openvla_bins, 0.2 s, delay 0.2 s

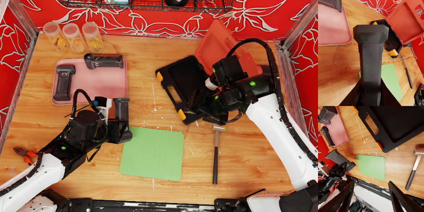R 116 23 723, -48 27 84, 85 38 36, 73. L -128 60 799, 53 -28 80, 84 2 -55, 30. Camera 852, 2 -41 -91

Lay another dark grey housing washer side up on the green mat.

87 117 128 144 104 93 199 126 129 129 126 126 127 0
